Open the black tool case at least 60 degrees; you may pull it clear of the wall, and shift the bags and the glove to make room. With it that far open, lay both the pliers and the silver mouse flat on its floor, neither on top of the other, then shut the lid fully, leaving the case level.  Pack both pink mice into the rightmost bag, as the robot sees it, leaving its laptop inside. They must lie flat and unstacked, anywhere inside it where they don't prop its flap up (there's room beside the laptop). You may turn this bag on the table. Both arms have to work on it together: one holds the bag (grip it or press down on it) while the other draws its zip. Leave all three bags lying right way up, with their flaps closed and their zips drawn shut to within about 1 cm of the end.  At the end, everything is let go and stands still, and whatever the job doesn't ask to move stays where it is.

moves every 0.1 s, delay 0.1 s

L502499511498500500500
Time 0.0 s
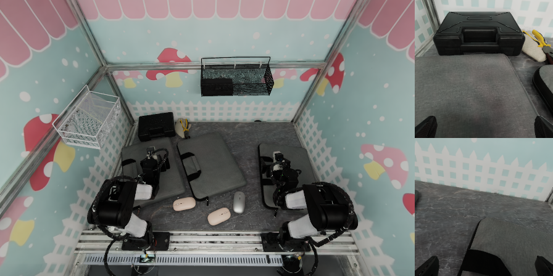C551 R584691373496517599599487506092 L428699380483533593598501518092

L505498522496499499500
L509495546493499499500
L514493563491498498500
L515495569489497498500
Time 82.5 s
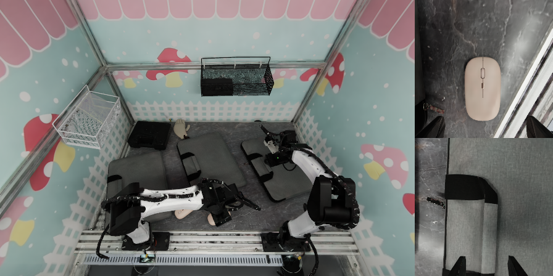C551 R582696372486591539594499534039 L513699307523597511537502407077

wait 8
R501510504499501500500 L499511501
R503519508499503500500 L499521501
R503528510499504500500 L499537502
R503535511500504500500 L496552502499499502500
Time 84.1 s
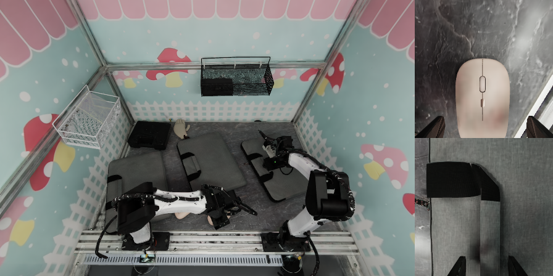C551 R582707372487592538595501531039 L512714307521597511537502407077

R501506509 L500521501
R501506507 L497517500
R501507505 L496513500
R501508504 L495512500
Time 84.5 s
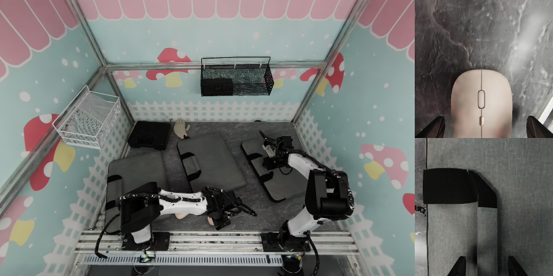C551 R583708374487591540595500530039 L514716308525596512537502407077

R501507503499500499481 L493513499498499502488
R501504502499500499481 L492513499498499503488
R500501502500499499469 L493511499498499503480
R501501501500500499478 L495507500499499502486
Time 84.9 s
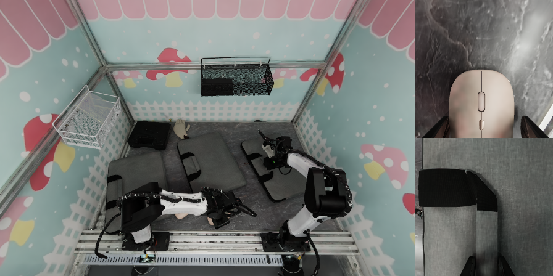C551 R582709374487591540595501530020 L513718308523597511537502407063

R501501501500500499482 L498502500499500500492
R501501501500500499482 L498502500500500500494
R502492501499500502482 L498490500500500500488
R503482502498500505490 L498478500500500500488
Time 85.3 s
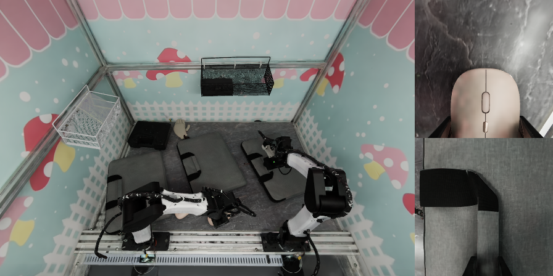C551 R582709374487591540595501530018 L513719308523597511538502407058

R505469502495500512490 L499456501500499500478
R508457502494500517490 L501434503500498499478
R510451501493499521490 L516427520498486491473
R510450499492498523490 L523434534496475486473
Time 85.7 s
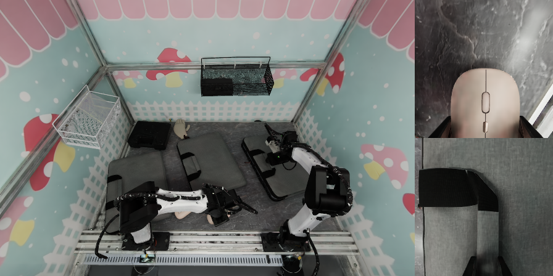C551 R586699377477590536595514528018 L515707309523597511541501409058

R509452497492497525490 L526459547492463483473
R508453496491496526490 L529478551490457481490
R505461493492496524490 L537490553489455479490
R502466492493496521490 L545491556490453476490
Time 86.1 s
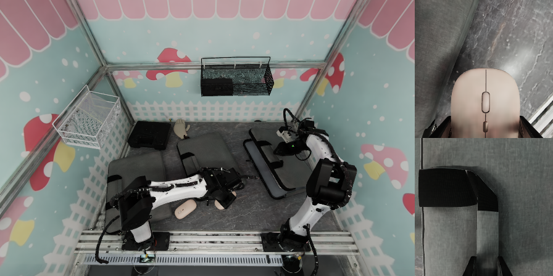C551 R592688380460586532591533525018 L520700324531594516570489429058

R495478488495496515490 L552483560491452473490
R491485487497496511490 L555477564493450471490
R488489487498497508490 L556476566494450470490
R489489489498497507490 L555478567494449471490
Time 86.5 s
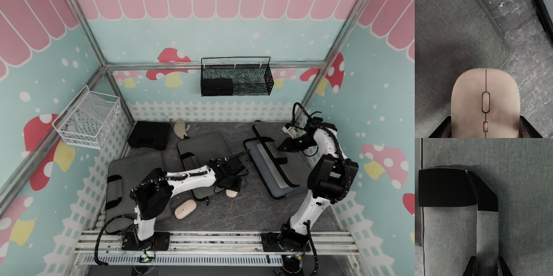C551 R595684381452583529587542524018 L533702341538589524591469472058

R489489489498497507490 L555483562495455475490
R489489489498497507490 L555486557496461478490
R489490490498498507490 L554491546499472483490
R489491492498499506490 L552494537500480488490
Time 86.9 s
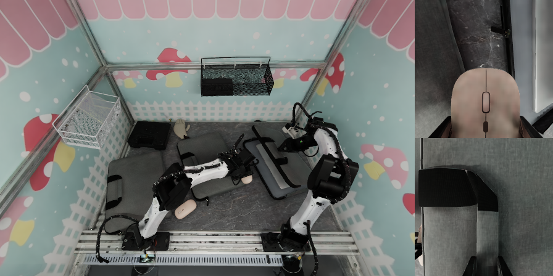C551 R594683380450582528586543526018 L552703360544582536584448517058

R491492494499499505490 L543495525501488493490
R493493496499500504490 L534496517501493496490
R496495498 L518494506501496499490
R498496499 L510491500
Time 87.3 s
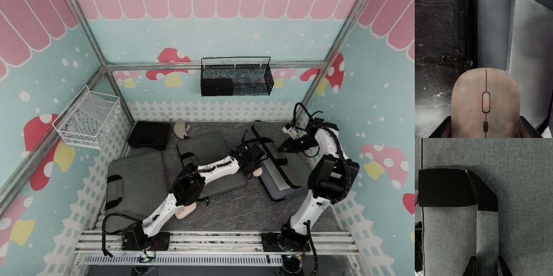C551 R593682378447580526584547526018 L563705369545580540578443526058

R499497500 L505490497
R500498501 L505488498503500500490
L506487499504500499490
L507486499504500499490
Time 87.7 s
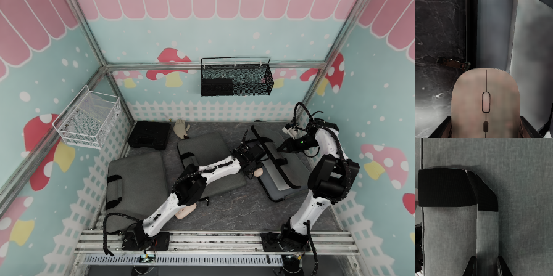C551 R593682378446580526584548526018 L563706368543581540579445527058

L507488499503500498490
L505491500
L501497501
L500499502
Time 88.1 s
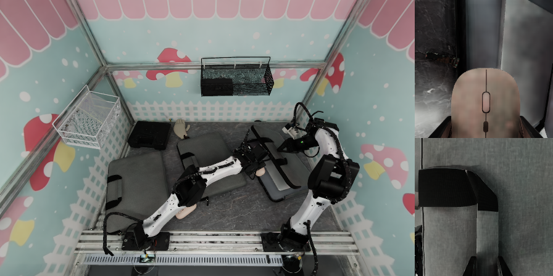C551 R593682378446580526584548526018 L565703367544579542578443525058

L500499502
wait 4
L504505504500500500490
L508511507500501501490
L510517509500501502504
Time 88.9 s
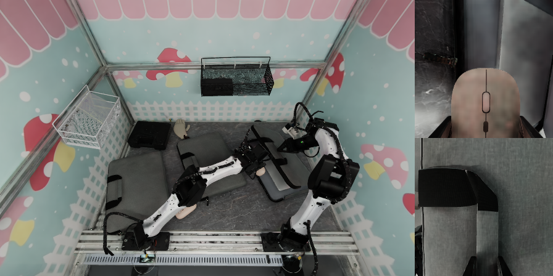C551 R593681378446580526584548525018 L567702369545578543577441525058

L507526508498501504500
L503529505498501505500
L501527504498501505500
L499521504498501504500
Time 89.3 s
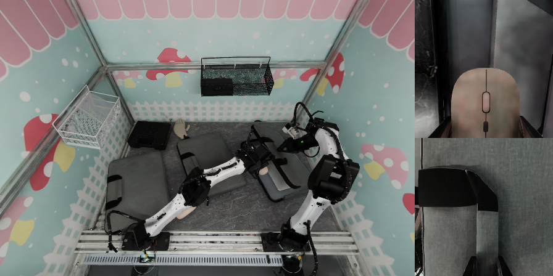C551 R593681378446580526584548525018 L571709371545579543578442525058

L500515504499501503500
L498510503499501503500
L496508502499501503500
L495508501499501503514
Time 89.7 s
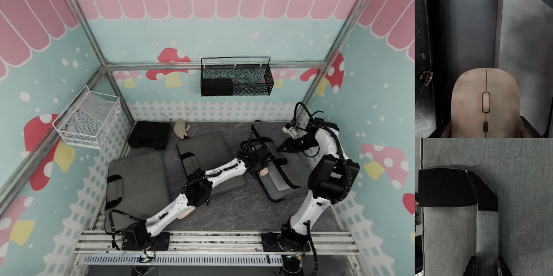C551 R593681378446580526584548525018 L572710372545578543578442525058

L495508501499501503509
L495508501499501503505
L495508501499501503500
L493498499499501503500
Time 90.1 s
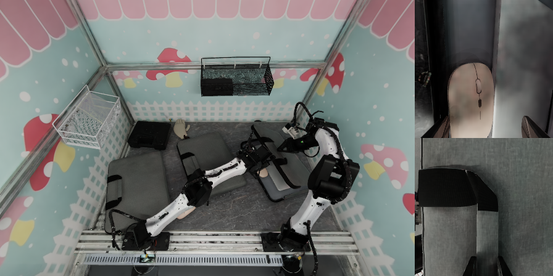C551 R593681378446580526584548525018 L572710372545578543577442525067

L493487496498501503500
L487468488
L481451482
L468451476
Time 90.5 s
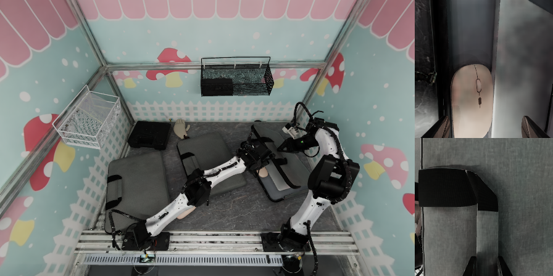C551 R593681378446580526584548525018 L569708372543580542579445526067

L463440475
L458440475504505497500
L456448476506510498500
L446466469507522504500
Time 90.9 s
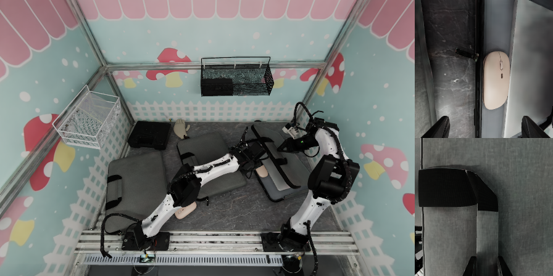C551 R593681378446580526584548525018 L555697363538584539583450525067

L440478463507533510500
L434486455508543516504
L433487450508549518500
L430489445508552520505
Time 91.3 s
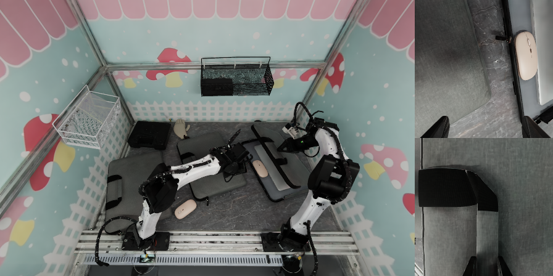C551 R593681378446580526584548525018 L533693353537587532592462499069

L426493443508553522500
L423498441507554523500
L420502440506553524500
L419509441505547522500
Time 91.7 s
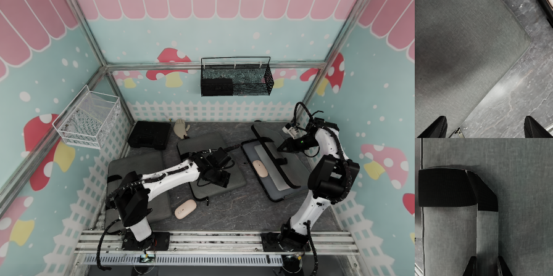C551 R593681378446580526584548525018 L510691339530592523586484452072

L418516442504541519500
L422525447502529514505
L428530454501519509505
L446527466501511505500
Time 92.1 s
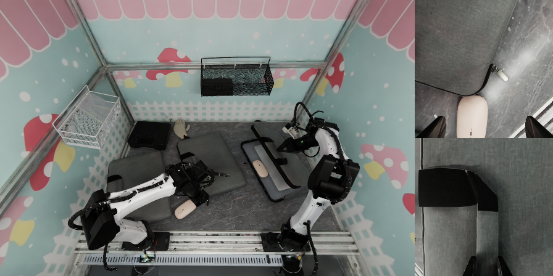C551 R593681378446580526584548525018 L482697321521596516562500422077

L462521476500507502500
L481511487500504500500
L491507492
L497504494
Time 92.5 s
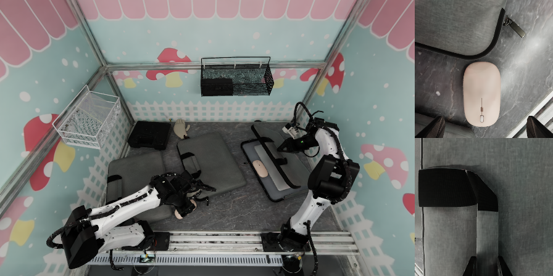C551 R593681378446580526584548525018 L473701317519597516559502419077

L497503494
L497503494
L497503494
L498502495
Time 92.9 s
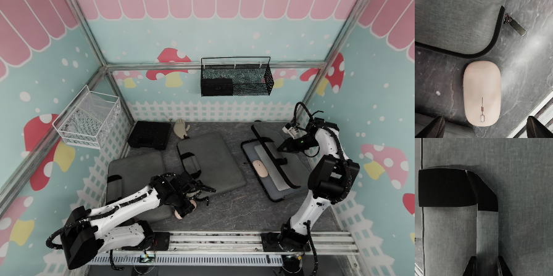C551 R593681378446580526584548525018 L472702316519597516558502419077

L499501496
L501501498
L501501498
hold
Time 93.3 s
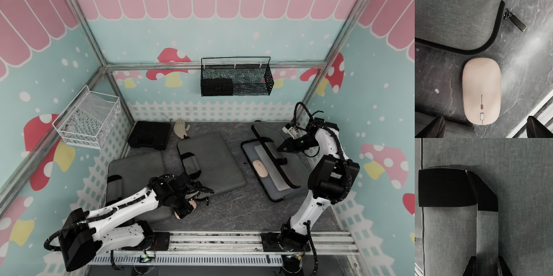C551 R593681378446580526584548525018 L472702316519597516558502419077

hold
L500508500
L499517502
L498529503500498500500
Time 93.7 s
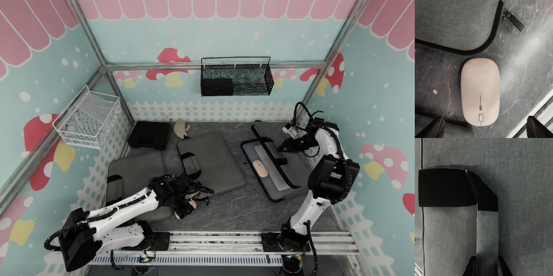C551 R593681378446580526584548525018 L472704315520597515558501419077

L499536506
L501534508
L504527509502498498500
L507518509503499497500
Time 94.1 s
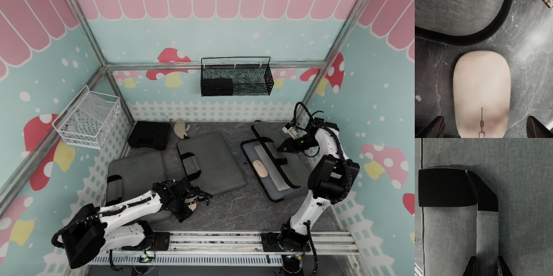C551 R593681378446580526584548525018 L470716314517598513559501420077

L507515508503499497500
L505509506
L504505505
L503501504
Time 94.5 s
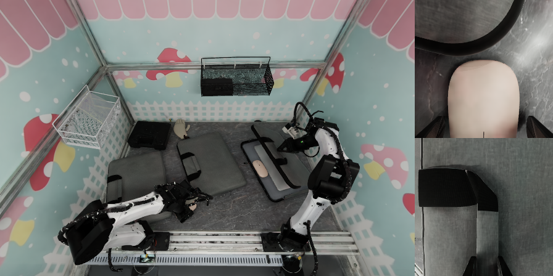C551 R593681378446580526584548525018 L471719316519597515559501420077

L502501503
L500502502500499501488
L499502501500499501488
L499501501500500501480
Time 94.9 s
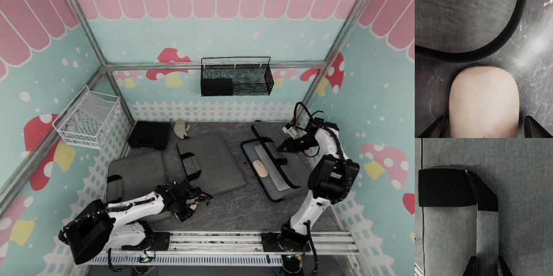C551 R593681378446580526584548525018 L471719316520597516559501420069

L499500501500500501486
L499500501500500501492
L499500501500499500494
L499489501500500500489
